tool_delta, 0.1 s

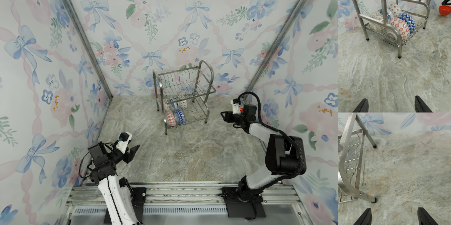R 381 733 580, -29 55 79, 96 21 20, 55. L -180 670 327, 51 40 76, 83 0 -55, 55. Camera 877, 0 78 63, 100 -1 0

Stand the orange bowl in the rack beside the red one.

R491579511479497472501 L500500500500500500501
